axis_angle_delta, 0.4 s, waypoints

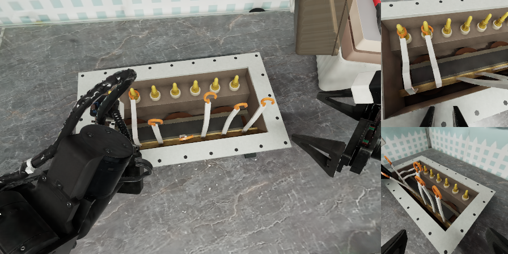R 268 -196 208, 62 70 -35, 74 -67 -1, 93. L 264 119 134, 65 -19 -73, -18 -98 9, 21. Camera 102 23 565, 42 -5 -91, -9 -100 1

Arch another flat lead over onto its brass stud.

right position: 0.0 0.0 0.0; rotation: 0.53 0.76 0.38 0.1
left position: -0.8 -2.9 2.5; rotation: -0.03 -1.00 0.04 31.6; gripper: 2.7
